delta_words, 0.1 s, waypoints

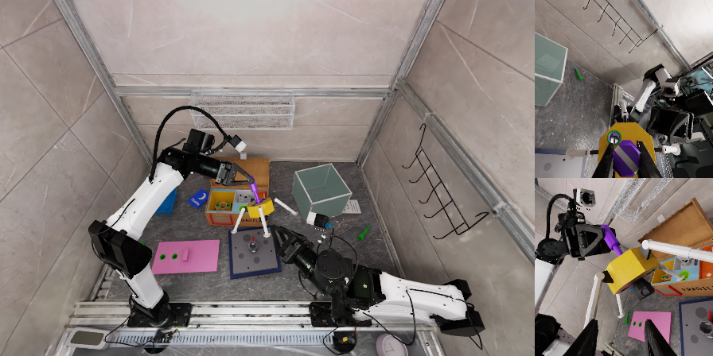R 37 559 283, -62 7 78, 50 81 32, 41. L -50 515 426, 95 24 -20, 3 -70 -71, 18. Camera 905, 1 76 65, 100 -1 0

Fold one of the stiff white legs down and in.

R left 5 up 45 away 10 tipnear 1 cw 1 tipleft 13 close 1 L up 70 away 30 tipnear 4 ccw 7 tipright 6 close 18
